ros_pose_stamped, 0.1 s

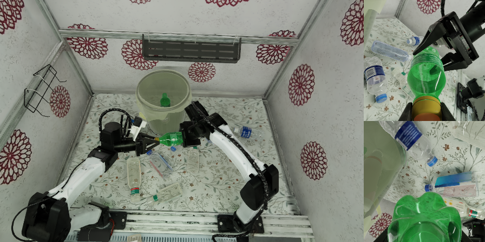R 318 -35 208, 20 45 -87, -93 -18 -31, 57. L 284 81 230, 28 -93 -23, -77 -36 53, 29. Camera -92 -26 956, 56 0 -83, 2 -100 2
right_pose: {position: {x: 0.3177, y: -0.0349, z: 0.2084}, orientation: {x: -0.767, y: 0.589, z: 0.061, w: 0.247}}
right_gripper: {position: 0.0568}
left_pose: {position: {x: 0.2838, y: 0.0806, z: 0.2303}, orientation: {x: 0.738, y: -0.270, z: 0.369, w: 0.497}}
left_gripper: {position: 0.0293}

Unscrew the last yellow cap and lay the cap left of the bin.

right_pose: {position: {x: 0.3171, y: -0.0347, z: 0.2096}, orientation: {x: -0.769, y: 0.587, z: 0.059, w: 0.248}}
right_gripper: {position: 0.0358}
left_pose: {position: {x: 0.2828, y: 0.0824, z: 0.2321}, orientation: {x: 0.785, y: -0.043, z: 0.205, w: 0.583}}
left_gripper: {position: 0.0138}
